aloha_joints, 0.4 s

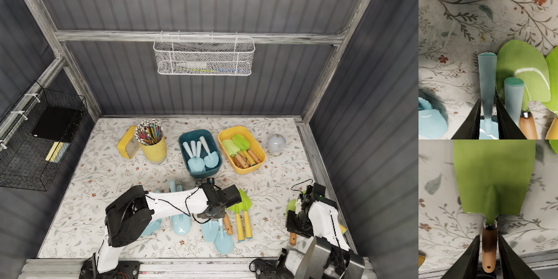R joints -27 67 32 -55 0 -6, 133 -370 22, -1 1 -100, -35 -94 -1, 33. L joints -65 119 85 -50 -15 -65, 211 -49 23, 27 2 -96, 1 -100 -1, 27. Camera -106 -40 893, 62 -1 -79, -1 -100 0
[-1.127, 2.079, 1.490, -0.878, -0.258, -1.134, 0.29, -0.476, 1.168, 0.552, -0.965, 0.003, -0.106, 0.36]

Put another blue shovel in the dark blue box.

[-1.124, 2.082, 1.470, -0.846, -0.240, -1.117, 0.29, -0.473, 1.185, 0.538, -0.927, -0.001, -0.095, 0.35]
